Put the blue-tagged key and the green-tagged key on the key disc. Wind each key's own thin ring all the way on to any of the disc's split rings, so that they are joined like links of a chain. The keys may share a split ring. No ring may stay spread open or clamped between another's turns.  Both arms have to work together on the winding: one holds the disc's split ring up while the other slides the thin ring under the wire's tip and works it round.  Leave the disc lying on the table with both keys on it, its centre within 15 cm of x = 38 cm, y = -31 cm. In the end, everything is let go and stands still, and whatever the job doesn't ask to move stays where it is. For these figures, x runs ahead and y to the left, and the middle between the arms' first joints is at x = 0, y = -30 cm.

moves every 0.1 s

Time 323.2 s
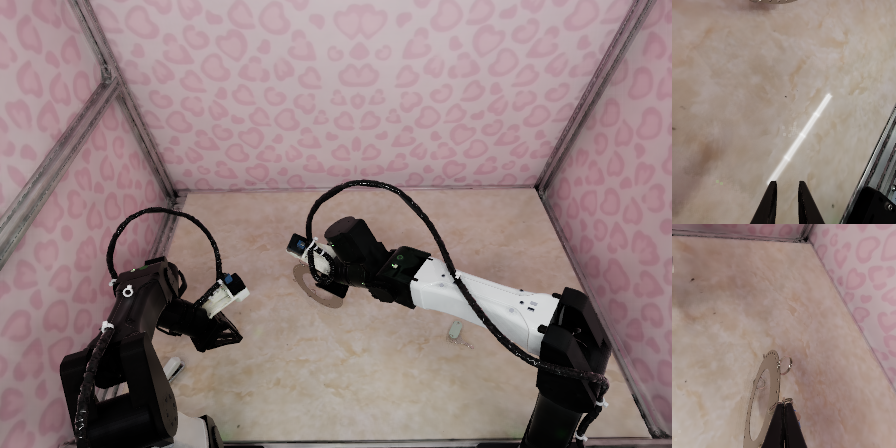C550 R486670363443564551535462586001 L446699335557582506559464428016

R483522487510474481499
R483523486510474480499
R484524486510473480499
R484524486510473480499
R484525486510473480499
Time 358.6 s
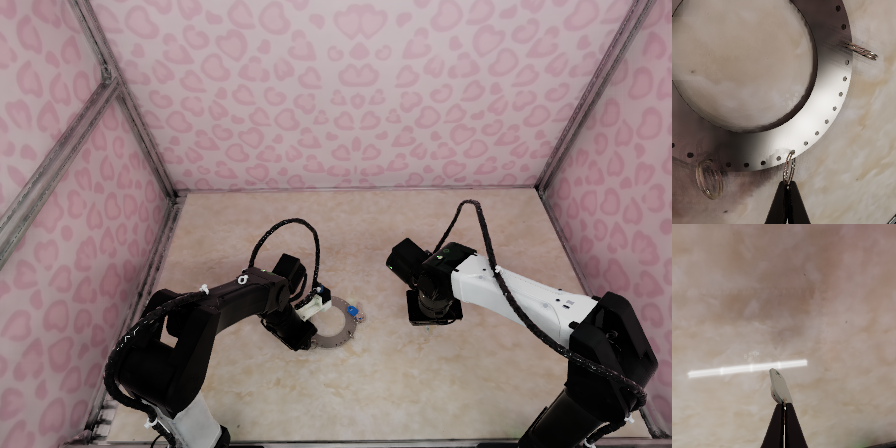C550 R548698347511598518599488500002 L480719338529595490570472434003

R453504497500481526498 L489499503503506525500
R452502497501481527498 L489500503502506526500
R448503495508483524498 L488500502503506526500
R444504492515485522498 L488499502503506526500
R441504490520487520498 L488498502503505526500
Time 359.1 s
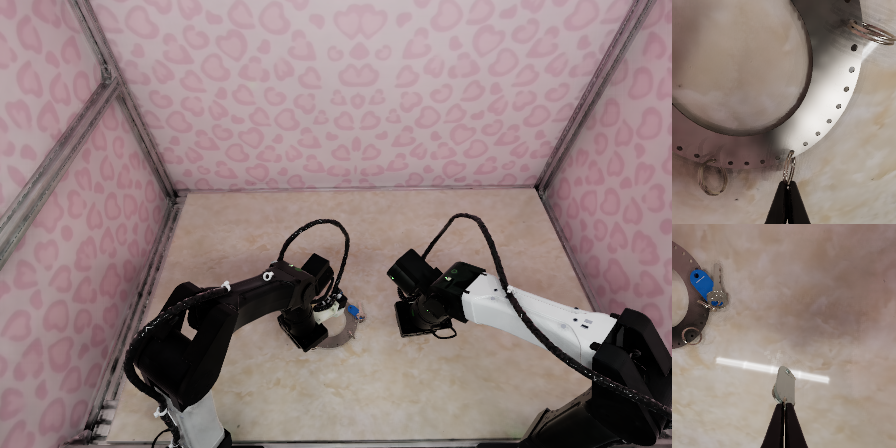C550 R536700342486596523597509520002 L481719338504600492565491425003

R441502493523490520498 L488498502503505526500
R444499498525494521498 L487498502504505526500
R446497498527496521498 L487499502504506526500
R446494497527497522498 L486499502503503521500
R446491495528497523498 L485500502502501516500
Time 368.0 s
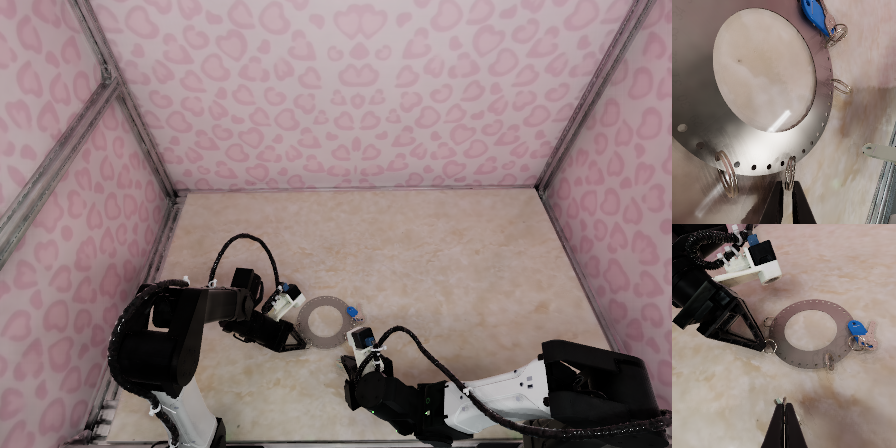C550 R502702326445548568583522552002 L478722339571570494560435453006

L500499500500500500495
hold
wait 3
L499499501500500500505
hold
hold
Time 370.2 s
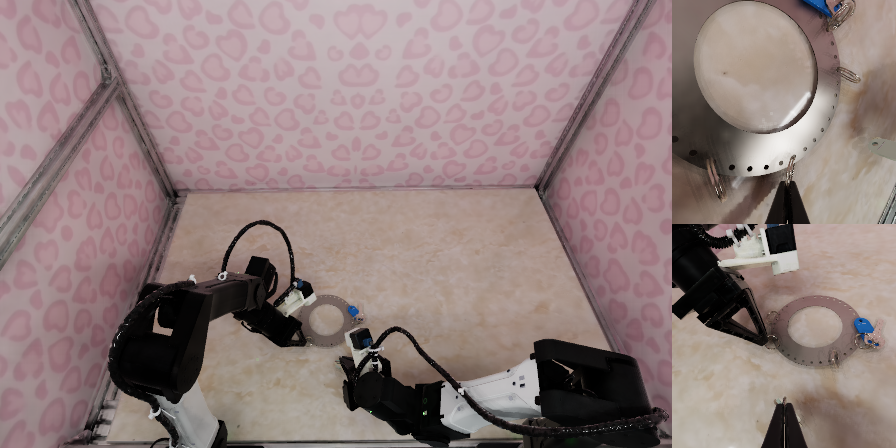C550 R501705326444549567582522552002 L478721340554583489563451440002

R481507510500496505498 L497493497504510515500
R478501510500496507498 L496494498504510516500
R479500510500495507498 L496494498504510516500
R481501510501495506498 L496494498504509516500
R483502511501495505498 L496495497504509516500
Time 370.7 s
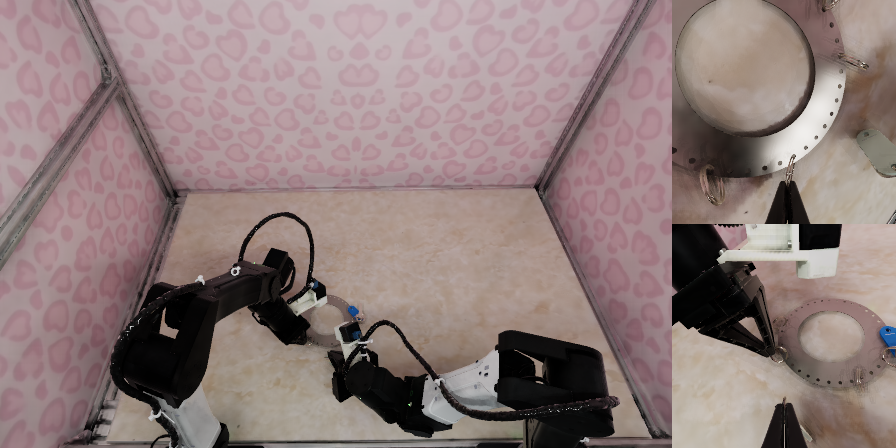C550 R494708331440546565579526555002 L478719341536592487562466429002

R484503511501496505498 L496496497503506511500
R484502511500496505498 L496497498502503507500
R485500510500496505498 L496497498501501504500
R486499509501496505498 L498497499
R488498507501496505498 L499496500
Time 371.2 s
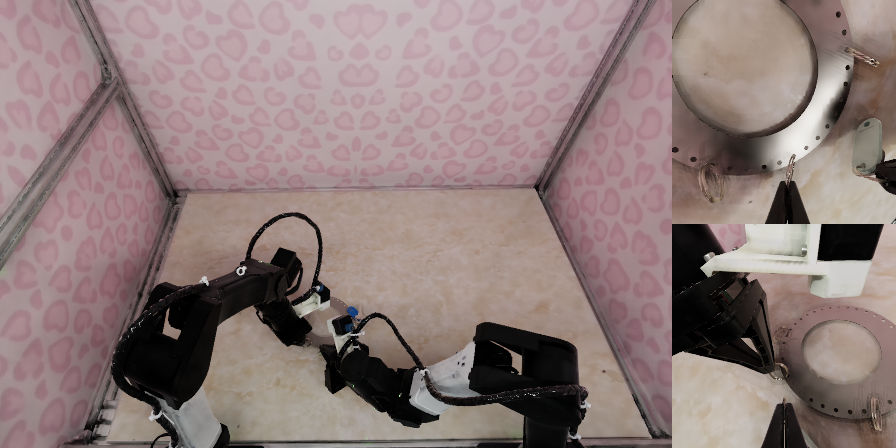C550 R490710335436545563577530557002 L477719340528595487562472426002

R491499504501497504498 L501496500
R492499504501497503498 L501496500
R492500505501498503498 L501496500
R492501506500498503498 L501496501
R492501507500498503498 L501498501
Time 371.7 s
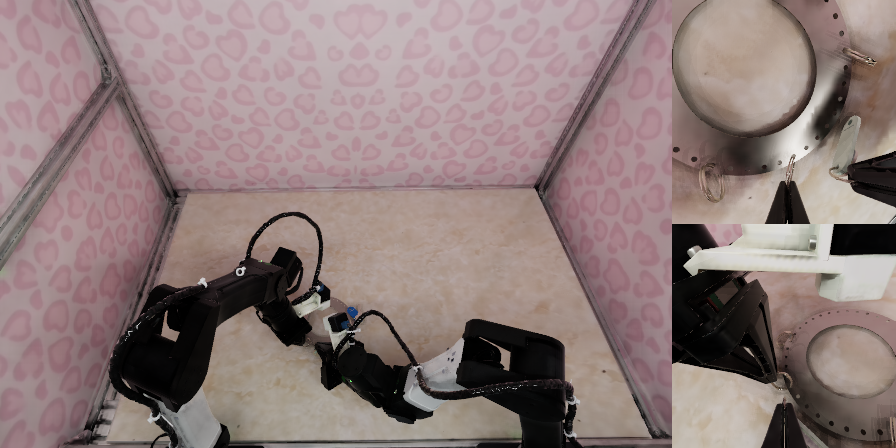C550 R487711337434543562575532558002 L477718340527595488562473426002

R494499505501498503498
R495498503501498502498
R497497501
R497497500
R498498501
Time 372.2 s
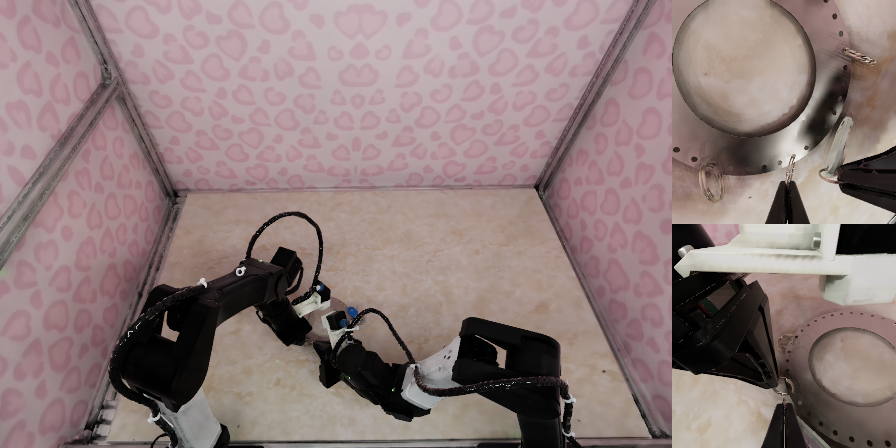C550 R486711338433543561574532558002 L477718340527595488562473426002

R498498501
R499498501
hold
hold
hold
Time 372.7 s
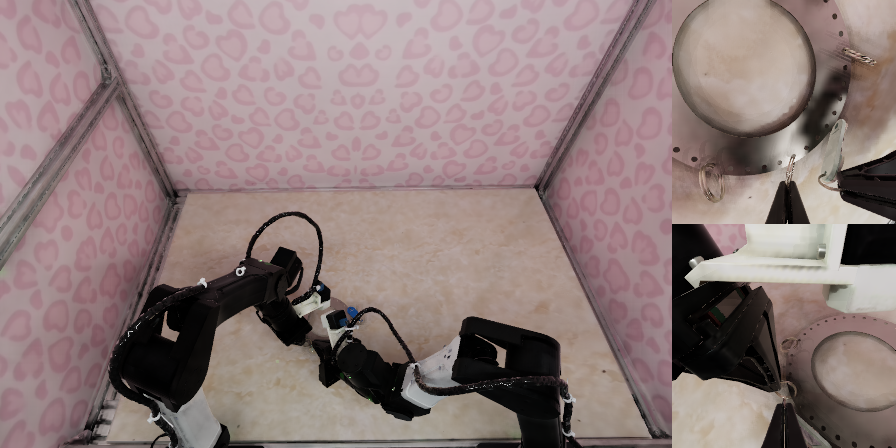C550 R486710338432541561573533559002 L477718340527595488562473426002

hold
hold
L501499498
L502498497
L503496496
L504495495
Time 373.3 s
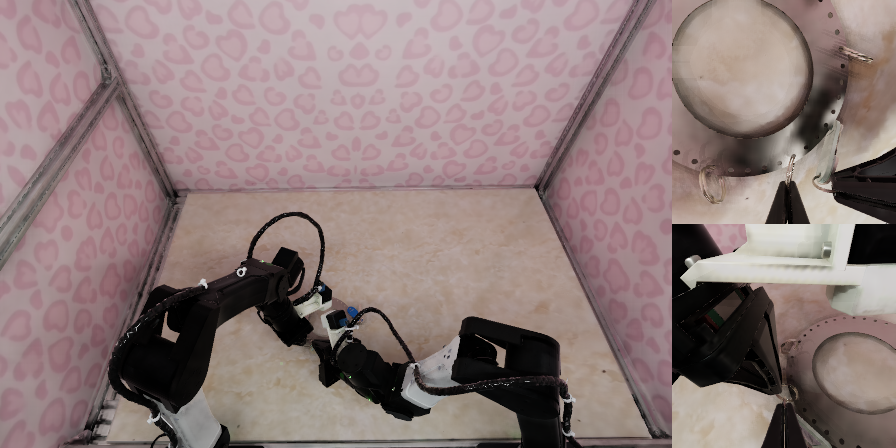C550 R486710338432541561573533559002 L478717339527595488561473425002

L503495495
L503496494
L501498494
L499499495
L498500495
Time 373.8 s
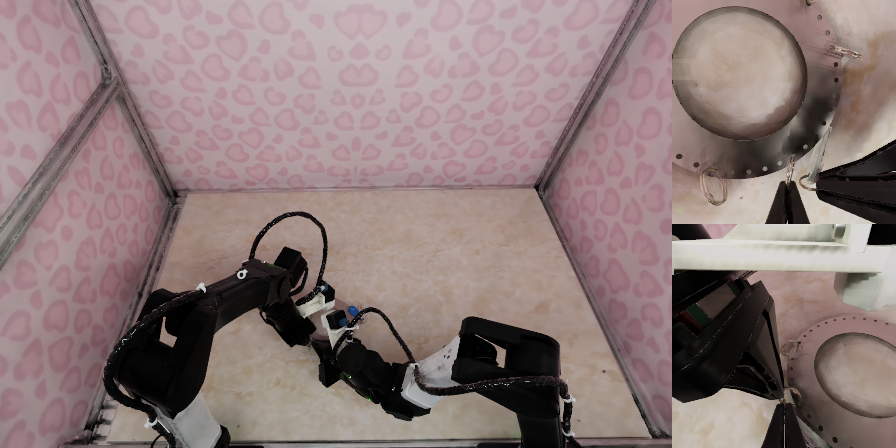C550 R486710338432541561573533559002 L479716339528595489561474425002

L498501496
L498501495
L498501496
L498501496
L498501496
L498501496
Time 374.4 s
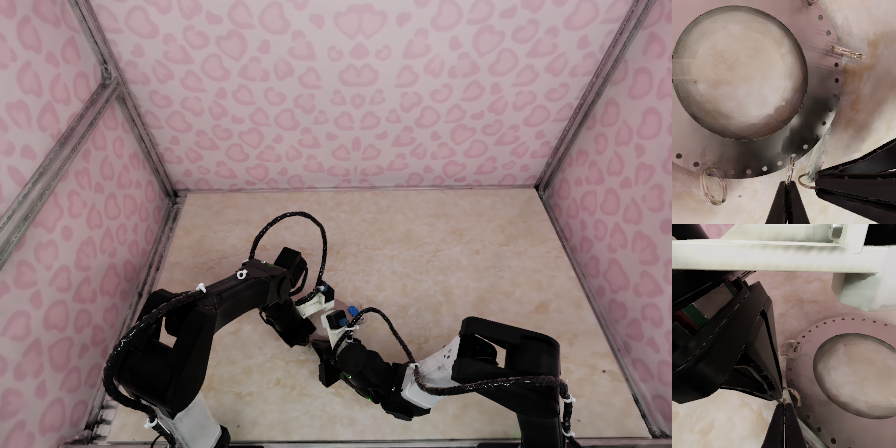C550 R486710338432541561573533559002 L479716339528595489561474426002

L498501497
L499501497
L499502498
L499502498
L499502499
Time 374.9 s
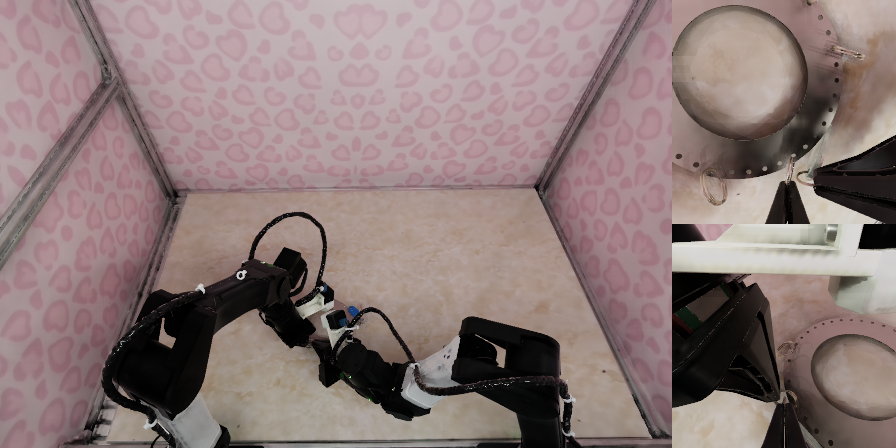C550 R486710338432541561573533559002 L479716338527595488561473426002

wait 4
L500500500
L500499499
L501499498
L501499497
L501498497
L502497497
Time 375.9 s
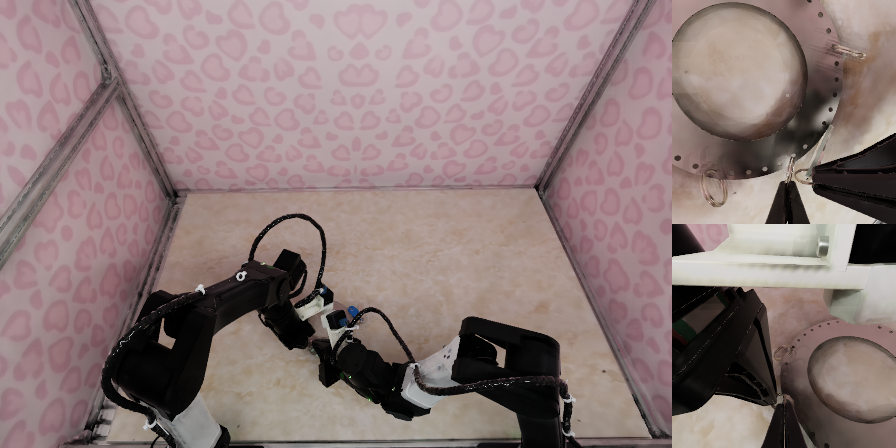C550 R486710338432541561573533559002 L479716337527595488562473426002

L502497498
L502497498
L502498498
L502498498
L502498499
L502498499
L501498499
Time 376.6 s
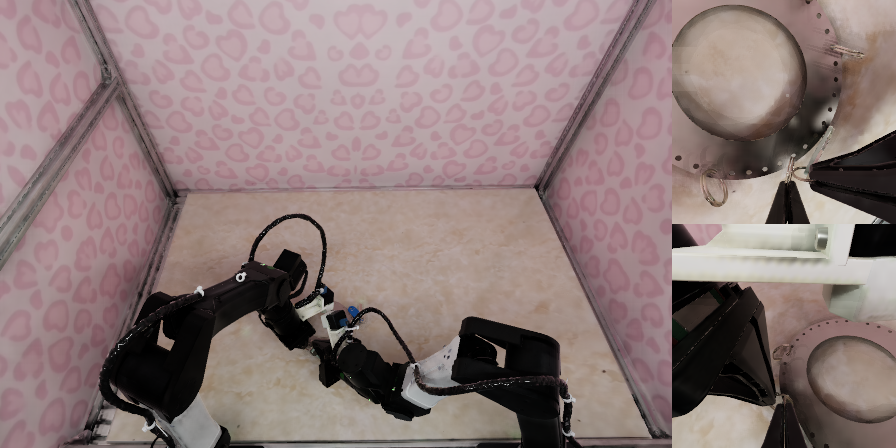C550 R486711338432541561573533559002 L479716337527596488562474426002

L501499499
L501499499
L501500498
L501500499
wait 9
L501500499
L502501499
L503501500
L503501500
L502501500
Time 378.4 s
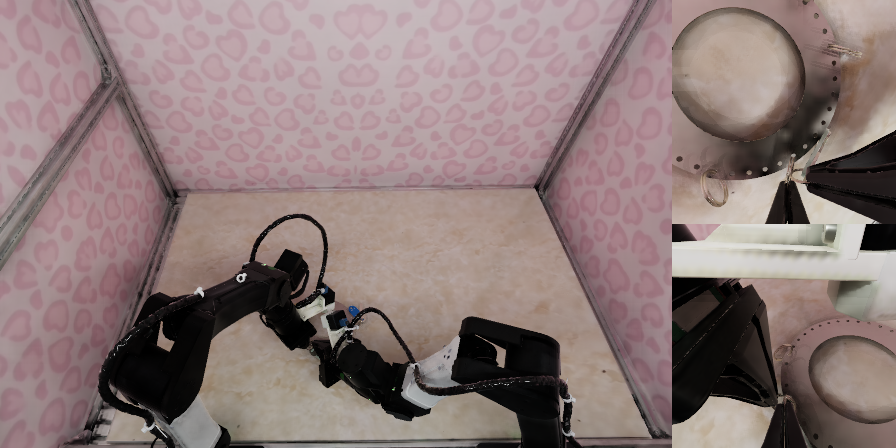C550 R486711338432541561573533560002 L479716337527596489562474426002

hold
hold
hold
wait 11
L501501501
L502501501
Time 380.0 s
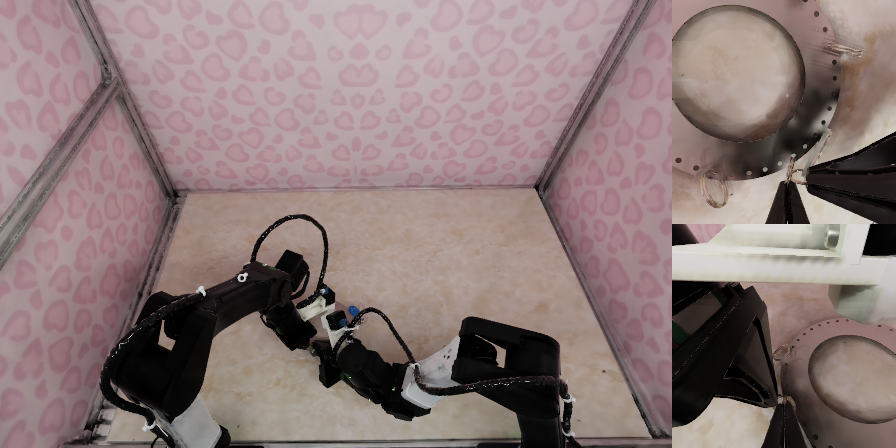C550 R486711338432542561573533560002 L479716337527596488562473426002

L502501501
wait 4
L500499500
L499498500
L498497499
L497497499
L496496498
L495495498
L494495497
L493494497
L491493496
L491493495
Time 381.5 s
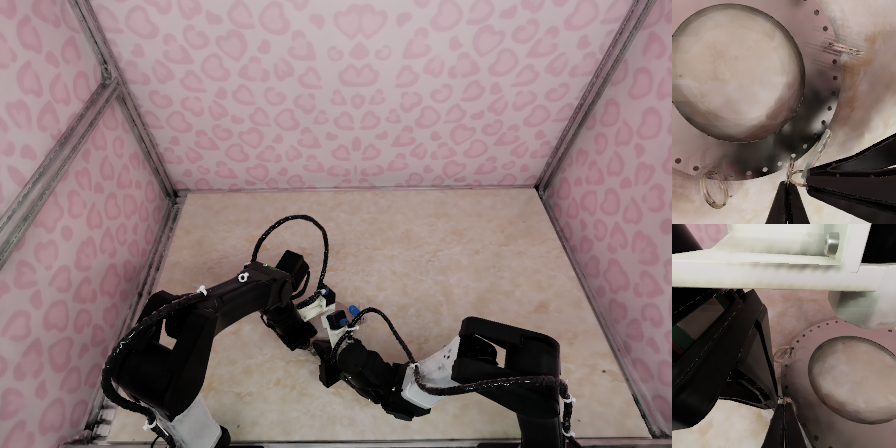C550 R486711338432542561574533559002 L480716337527596488562473426002

L491493495
L492494494
L492495494
L493496494
L493496494
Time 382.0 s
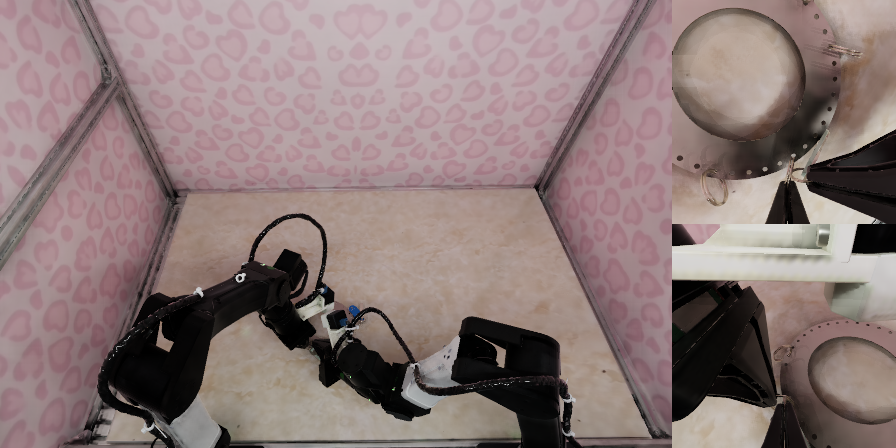C550 R486710338432541561573533559002 L479715337528595489561474426002

L494497494
R501502500 L495499494
R502504500 L496501494
R502504500 L497501494
R502504501 L497501495
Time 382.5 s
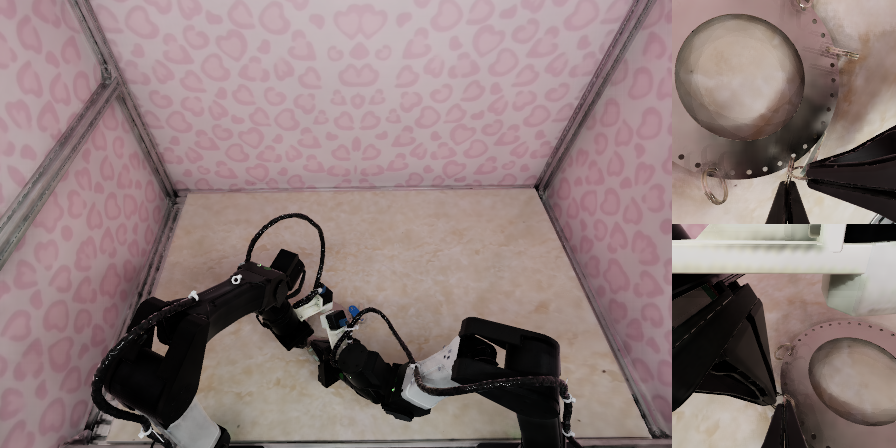C550 R485710337431540560572534560002 L478714337528595490561474425002

R503504501 L497501495
R503504502 L498501496
R503504502 L498501497
R503503502 L498501497
R503503502 L499501497
R503503502 L500502497
R503503502 L501503498
R503503503 L501504499
R503503503 L501505499
R503503503 L502506500
R503503503 L503507500
R503502503 L503506500
R503502503 L503506501
R503502503 L503506501
R503502503 L503506501
R503502503 L503506501
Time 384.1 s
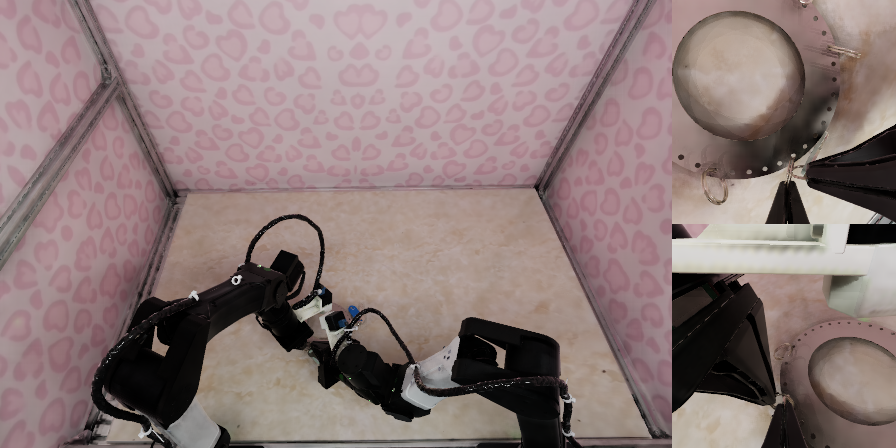C550 R485710337431541559572534561001 L478715336528595489561473426002

R503502503 L503505501
R502500503 L502504501
R501499503 L501502501
R501498504 L500501502
R501497504
R501497503
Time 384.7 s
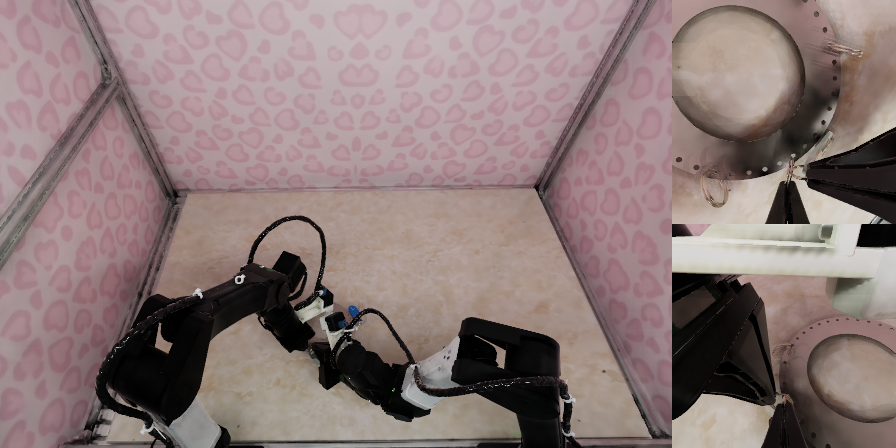C550 R486711337432543559573533560001 L479716336528595488562473426002

R500497503
R500497503
R500497502
R500497502
R500497502
R499498502
R499498501
R499498501
R499498501
R499498501
R499498501
R499498501
R499498501
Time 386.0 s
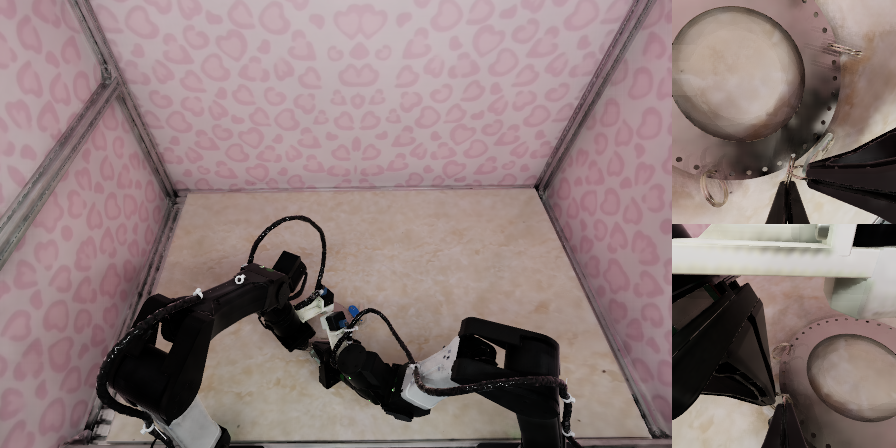C550 R486711337432542560573532560001 L479716336528595489562473426002

R499498501
R499498501 L500501500
R499498501 L501501501
R500498501 L502502501
L503501502
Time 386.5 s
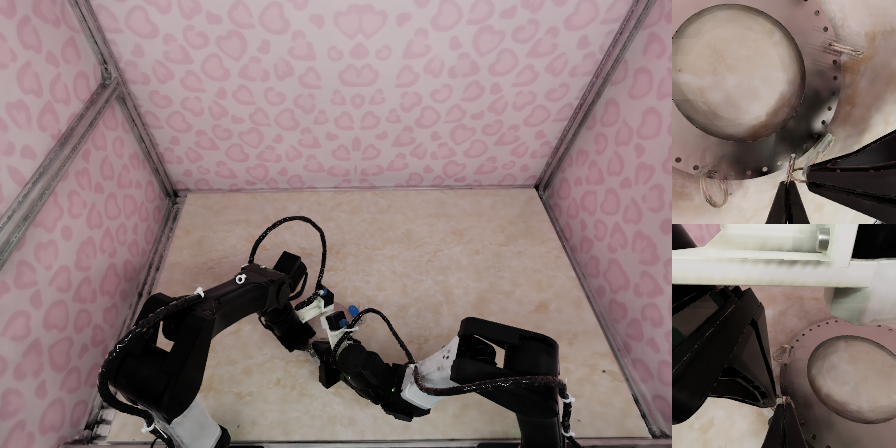C550 R486711337432542560573533560001 L479717336528595488562473426002

L504501503
L505501504
L504500504
L503499504
R497501495 L503497507
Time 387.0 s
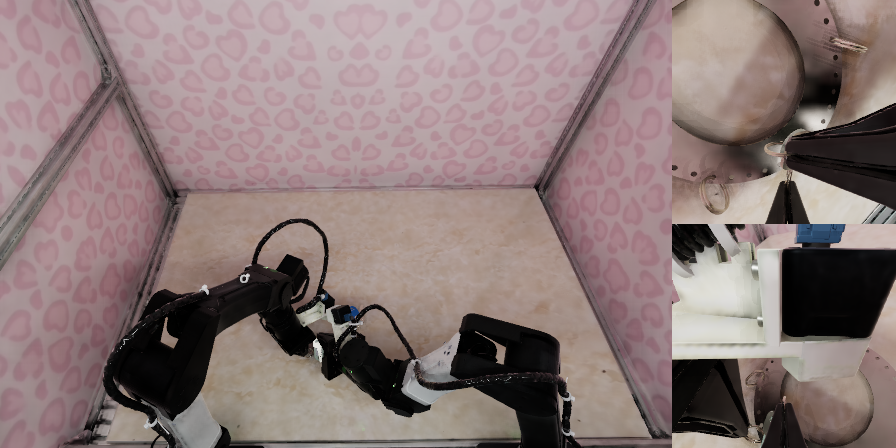C550 R489710342437540566578531555001 L478718333525595482561470427002

R490502483498493501499 L506496514506499498500
R488502482497492501499 L507496517507499497500
R489502483497492501499 L508496517508499497500
R492502487498494500499 L507496517507499497500
R495501492498496500499 L506496515507499497500
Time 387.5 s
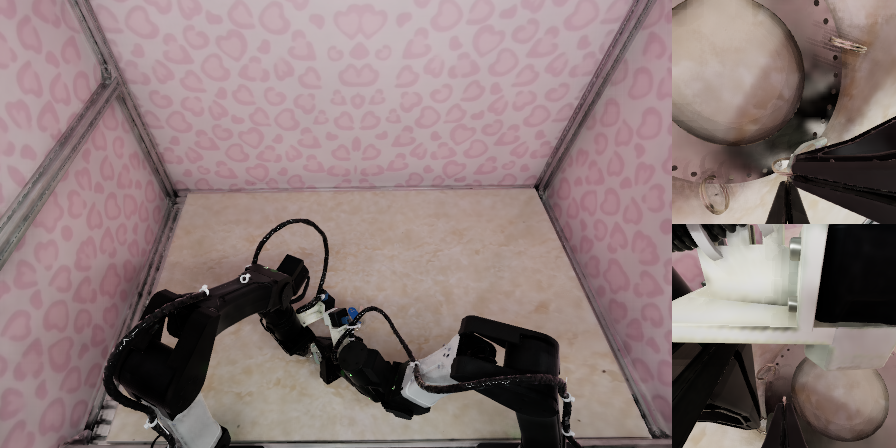C550 R487710339434541563575532558001 L479718334526595484561471427002

R498501496 L505496512505499498500
R499501498 L503497509504499499500
L502497506
L502497505
L501498503
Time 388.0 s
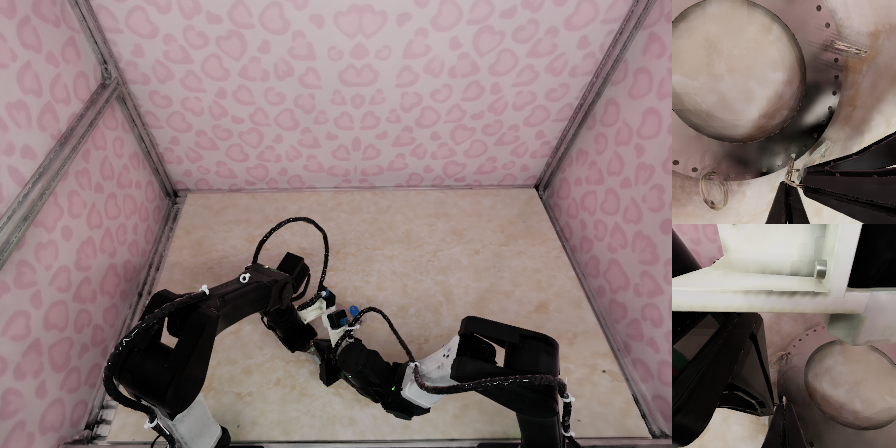C550 R486711339433542561574533559001 L480718336527595487562473426002

L501498502
L501498502
L501498502
L501498502
L501498501
L501498501
L501498501
L501498501
L502498501
L502498501
L502499501
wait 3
L500499502
L499499503
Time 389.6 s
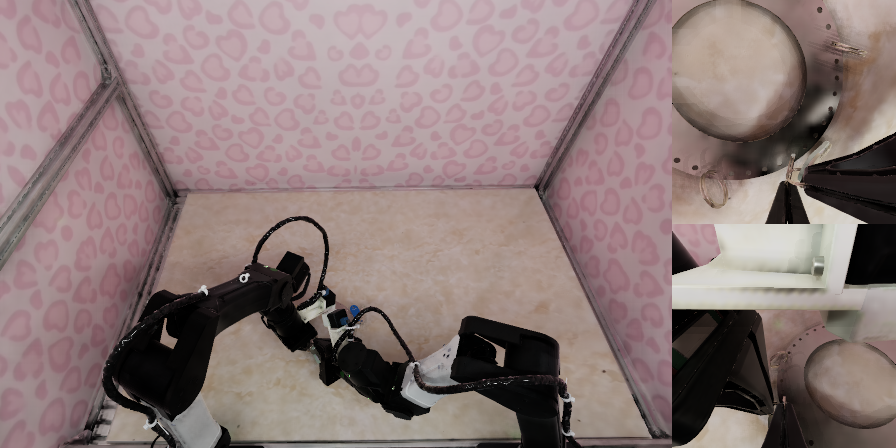C550 R487711339434542562575533558001 L480717337526596488562473426002

L498498503
L498498503
L498498502
L499499501
R500502499
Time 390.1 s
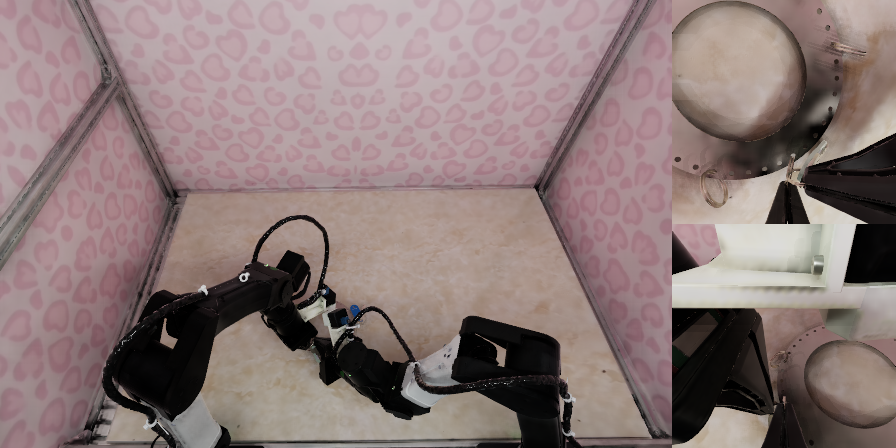C550 R487710339434541563575532558001 L480717337526596488562474426002

R500501499
R500501499
R500502499
R500502498
R500502499
R500502499
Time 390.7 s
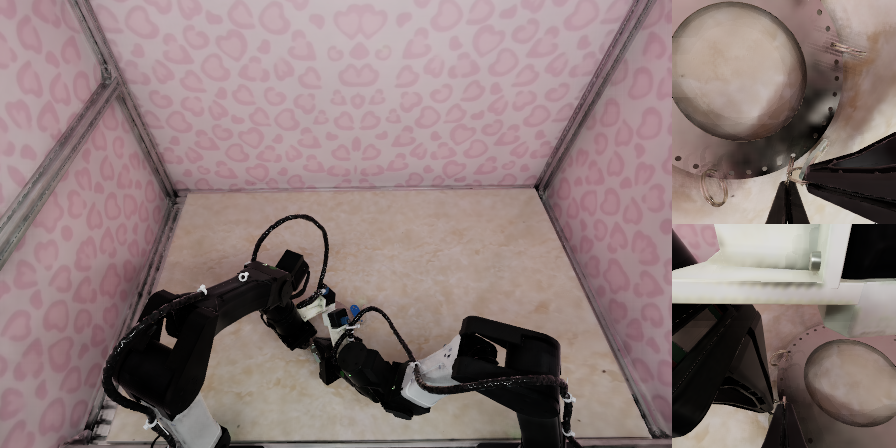C550 R487710339434541563575533558001 L479716337526596488562474426002

R500502499
R500501499
R500502499
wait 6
L500500502
L499500503
L500499504
L500499504
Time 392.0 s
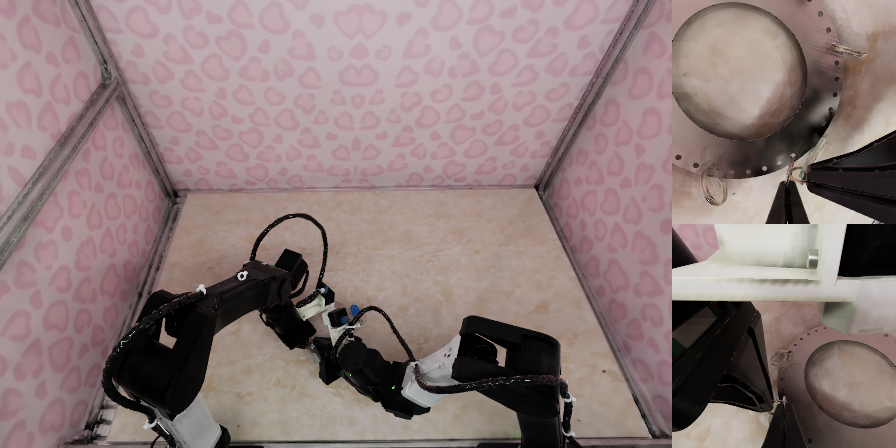C550 R486710339433541562574533558001 L479716337527596487562473426002

R501502499 L501500504
R501503499 L501500503
R501503498 L501501503
R501503498 L501501503
L502502501
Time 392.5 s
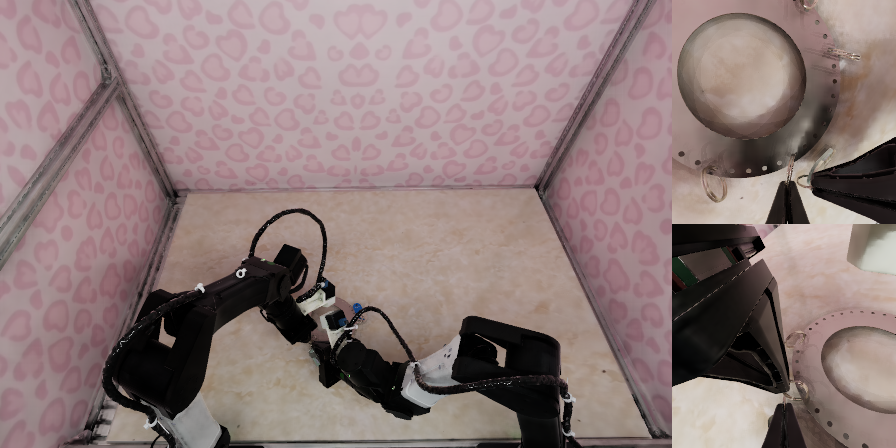C550 R486711337431543558572534560001 L481714340530595491561473426002

R503498505502503501499 L495506494497501503500
R504496508503504501499 L492508490496500504500
R504495508503504501499 L491508490495500504500
R503495508503504502499 L492508490496500504500
R502495507503504502499 L493507491496500504500
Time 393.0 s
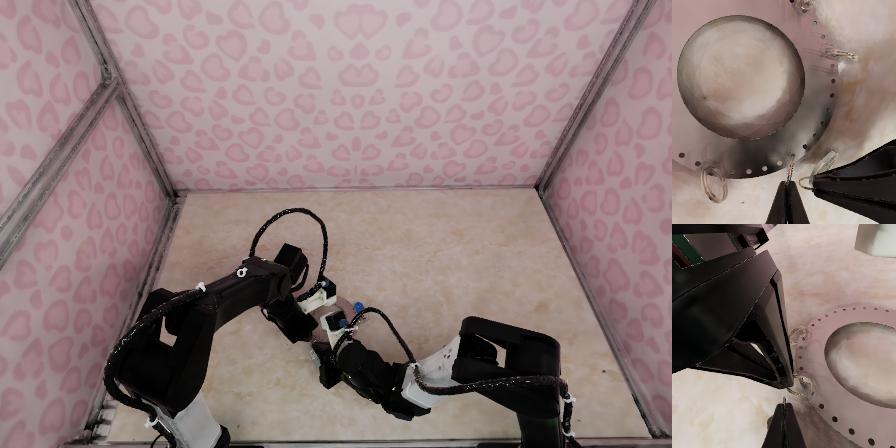C550 R486712337432543559573533560001 L481715340531595490561473425002

R502495506502503502499 L494506492497500504500
R501497504 L495504495498500503500
R500498503 L496502497
R500499500 L498501499
R500500500
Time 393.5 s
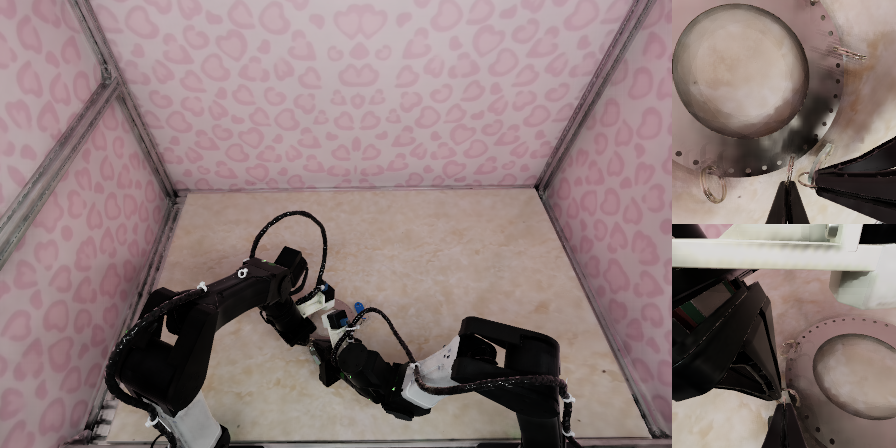C550 R486710338432541561574533559001 L479716339528595488561473426002

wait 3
L500500499
L500501498
L501501497
L501500497
L502499499
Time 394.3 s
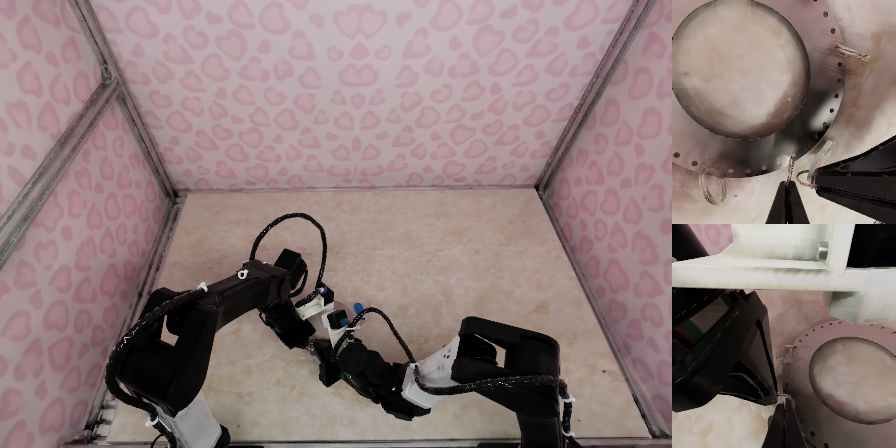C550 R486710338432541561574533559001 L479717337527595486562472426002

L503497499
L505496500
L505495500
L505495501
L504495502503499499500
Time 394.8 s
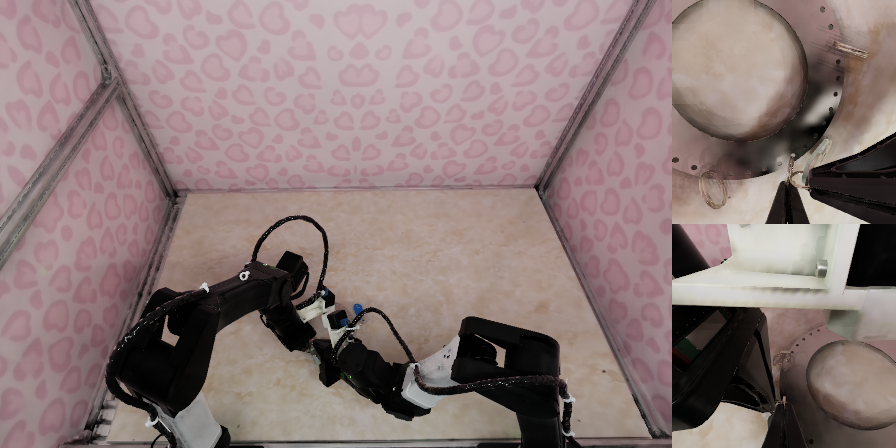C550 R486711338432541561574533559001 L479717336526595485561472426002

L504494503503499498500
L503494503503499498500
L503494504503499498500
L503494503503499499500
L503495503
L503497502
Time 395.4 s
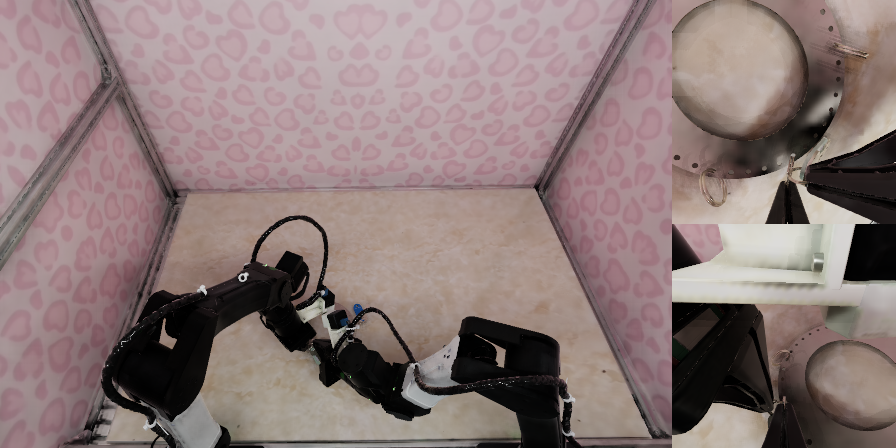C550 R486710338432541561574533559001 L479717336526596487562473426002

L503497502
L503497502
L503497502
L503498502
L503499502
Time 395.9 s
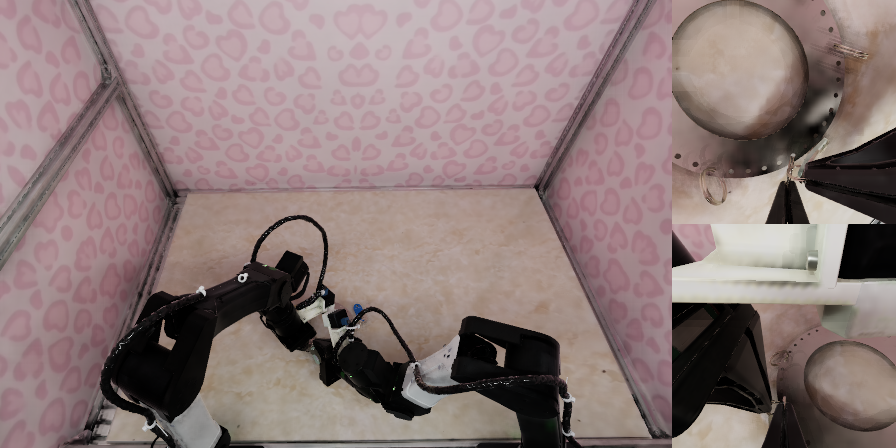C550 R487710339433541562574533559001 L479716336526596487562473426002

L503499502
L503499502
L502499502
L502499502
L502499502
L502499502
L502499501
L502499501
L502499501
L502499501
L502499501
hold
L501499502
L500500504
L499500505
L498501507
L499500507
L499499506
R499502498 L499500505
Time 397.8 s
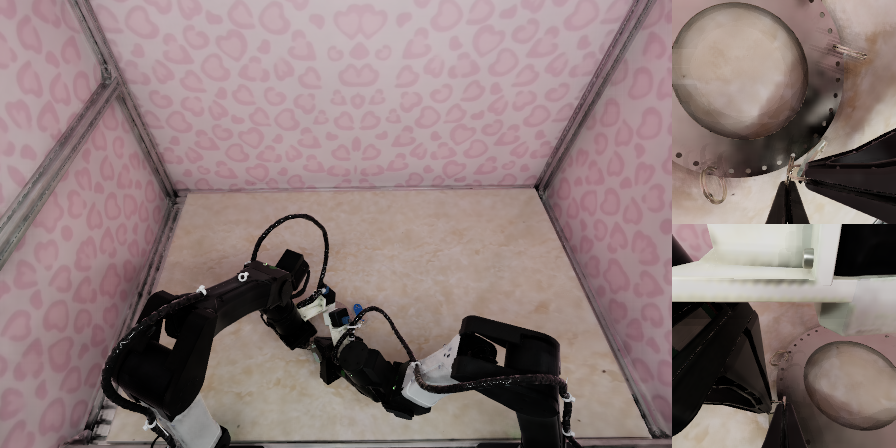C550 R487710339433540563575533558001 L479716337526596488562474426002

R498502497 L499500504
R499502497 L499500504
R499502497 L499500504
R499502497 L499501504
R499502498 L500501504
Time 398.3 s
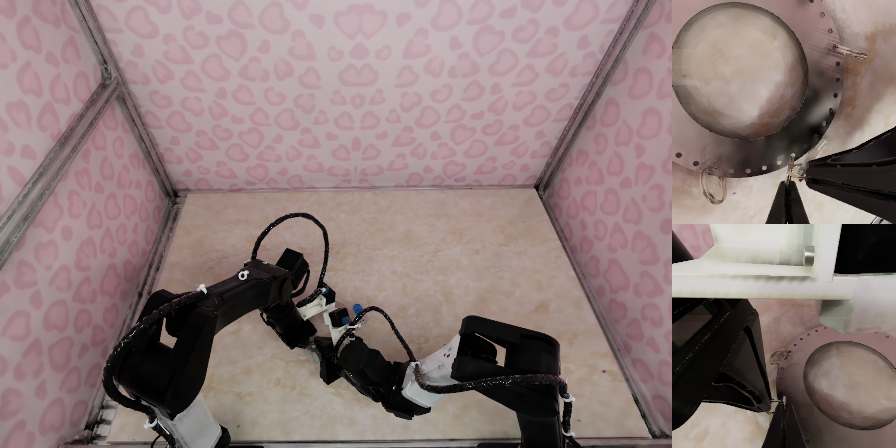C550 R487710339433540563575533558001 L479716337526596487561473426002

R499502498 L500501503
R499502498 L500501503
R498501498 L500500503
R499501498 L500500503
R499501498 L500500503
R499501498 L500500503
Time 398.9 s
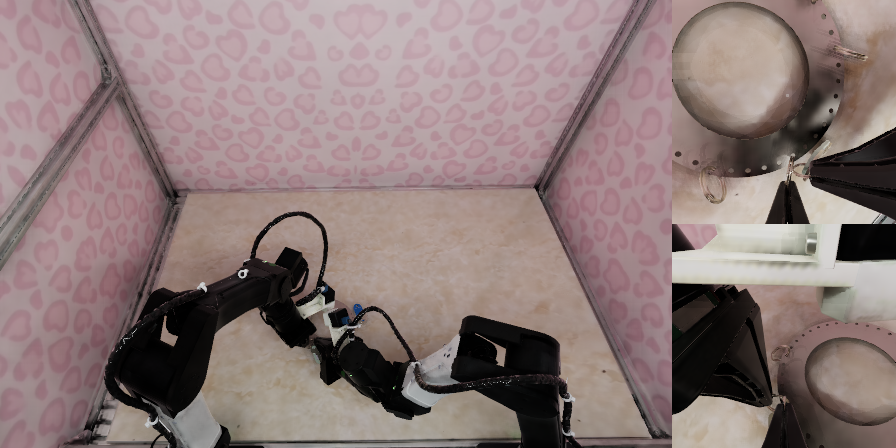C550 R487711339433542561574533559001 L480715339528595488561473426002

hold
R500496503 L496504494498500502500
R502494507503504502499 L491507488495500504500
R502493508503504502499 L491507488495500505500
R502494508503504502499 L492507487495500504500
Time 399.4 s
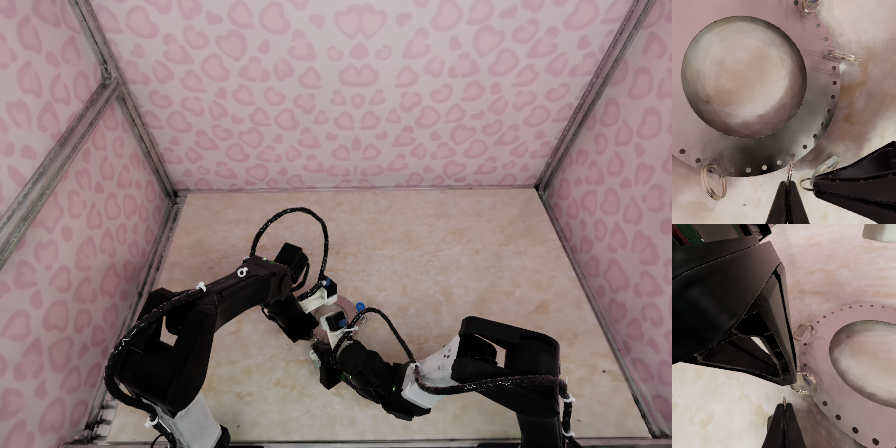C550 R486712337432544559573533560001 L481714341531595491560473425002

R501494507503504502499 L492507489496500504500
R501494506502503502499 L492506491497500504500
R500496504 L495503495498500503500
R500497502 L497501499
R500498502
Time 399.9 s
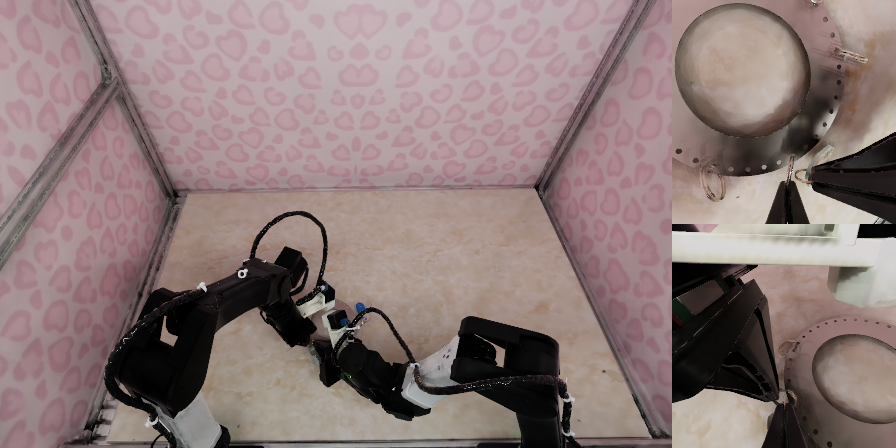C550 R486711338433541561574533559001 L479716338528595488561472426002

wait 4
L502500500
L502499500
L502499500
L502499500
L503499500
L503499500
L504499499
L504499499
L503499499
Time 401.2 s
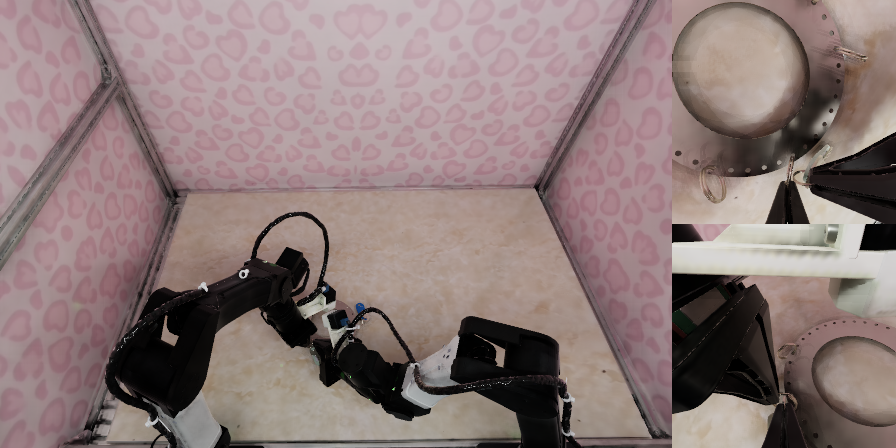C550 R486711338433541561574533559001 L480716338527595487561473425002

L503499500
L502499500
L502499500
L502499500
L502499500
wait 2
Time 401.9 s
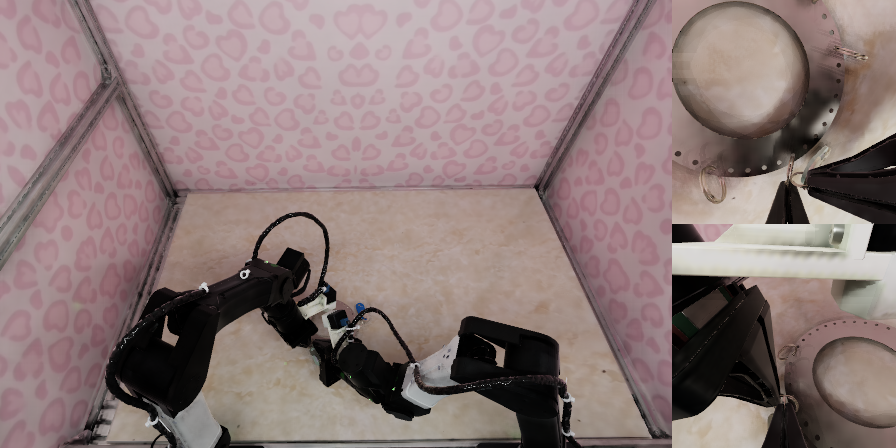C550 R486711338433541561574533559001 L480716338527595487561473426002

hold
hold
L500499499
L500498498
L500498498
L501497499
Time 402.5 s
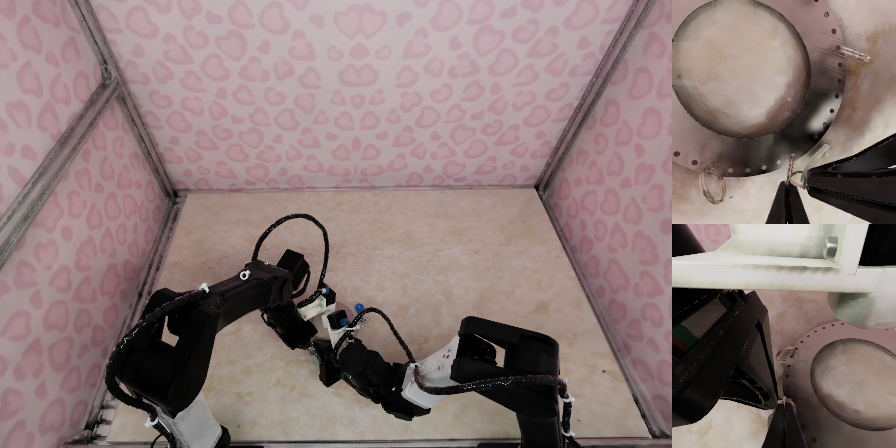C550 R486711338432541561574533559001 L480717337527595487562472426002

L501496499
L502496499
L502496499
L502497500
L502497500
L502497500
L502497500
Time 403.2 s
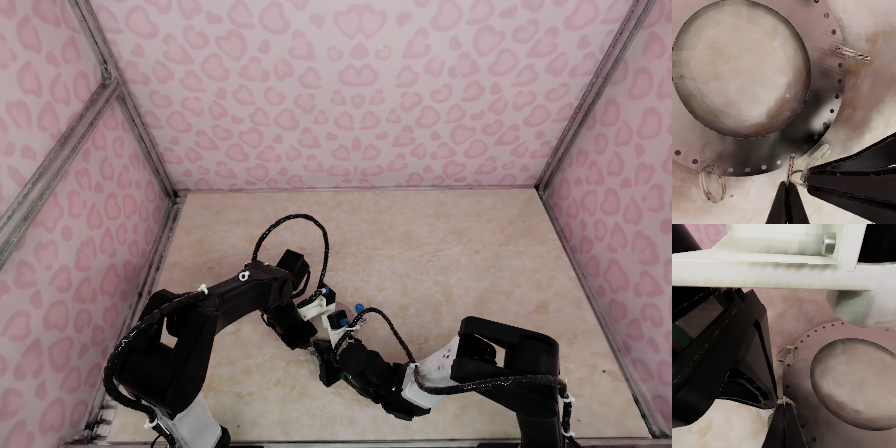C550 R486711338432541561574533559001 L480716337527596488562473426002

L502497500
L502498499
L502499499
L502499499
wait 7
L500499499
L500500498
L499499497
L498500497
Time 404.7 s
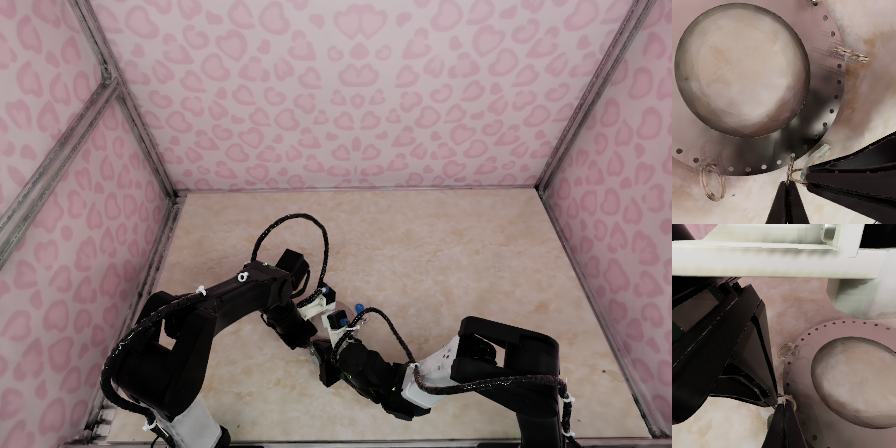C550 R486711338432541561574533559001 L480716337527596489562474426002

L498500496
L497500495
L497500495
L497500495
L497500495
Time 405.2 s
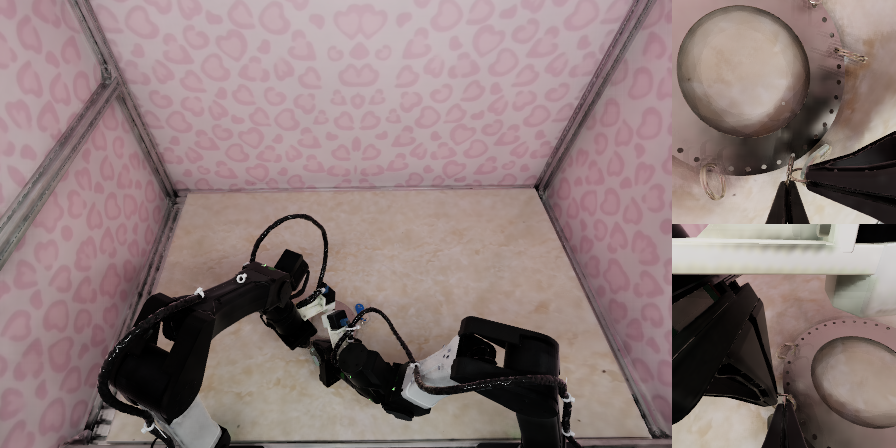C550 R486711338432541561574533559001 L480716337527596490562475426002

L497500495
L497500495
L498501495
L498501496
L498501496
L499501496
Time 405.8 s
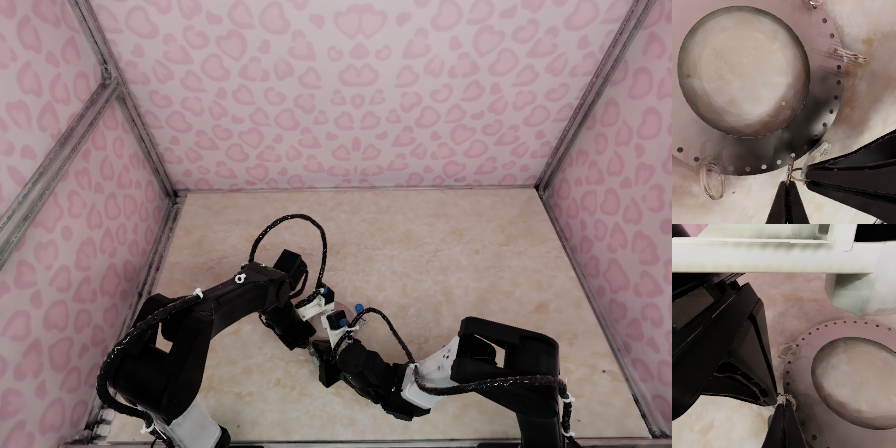C550 R486711338432541561573533559001 L479715337528595489562474426002

L499501497
L499501498
L499501498
L499501498
L500501498
L500501498
L500501498
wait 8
L499501499
L499502498
L498502498
L498503498
L497503499
L498503500
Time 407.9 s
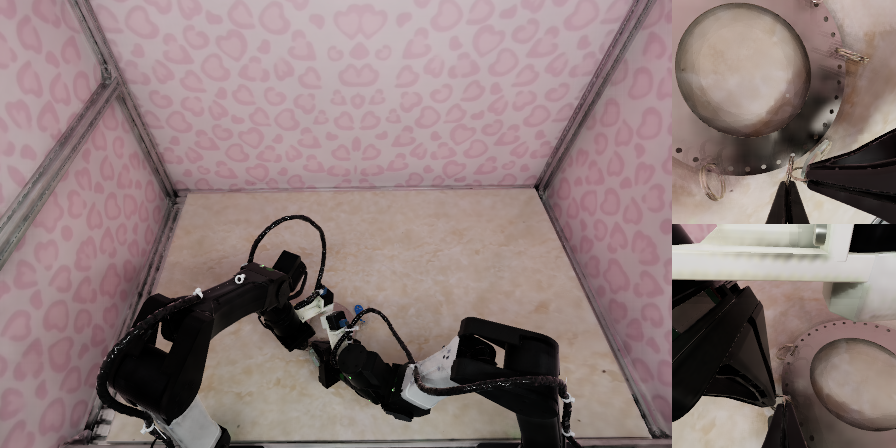C550 R486711337432541560573533560001 L479716336528595488562473426002

L498502500
L498502500
L498502500
L498502500
L498502500
L498502500
L498502500
L498502500
L498501500
